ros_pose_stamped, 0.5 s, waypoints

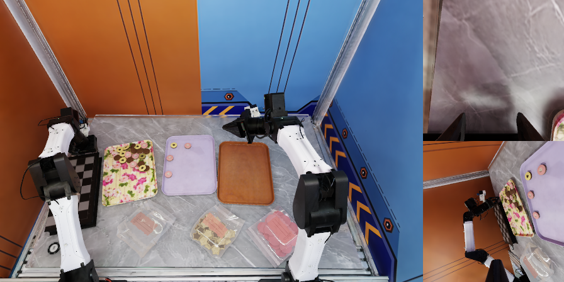R 457 -114 258, 32 87 -38, -23 -32 -92, 0. L 537 476 25, 26 6 -96, 20 -98 -1, 53. Camera -128 -62 881, 64 0 -77, 0 -100 -1
right_pose: {position: {x: 0.4572, y: -0.1138, z: 0.2585}, orientation: {x: -0.809, y: 0.190, z: -0.070, w: 0.552}}
right_gripper: {position: 0.0000}
left_pose: {position: {x: 0.5366, y: 0.4763, z: 0.0248}, orientation: {x: -0.986, y: -0.098, z: -0.133, w: 0.017}}
left_gripper: {position: 0.0527}

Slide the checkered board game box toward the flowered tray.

right_pose: {position: {x: 0.4571, y: -0.1137, z: 0.2585}, orientation: {x: -0.809, y: 0.190, z: -0.070, w: 0.552}}
left_pose: {position: {x: 0.5065, y: 0.4608, z: 0.0285}, orientation: {x: -0.986, y: -0.101, z: -0.128, w: 0.016}}
left_gripper: {position: 0.0398}
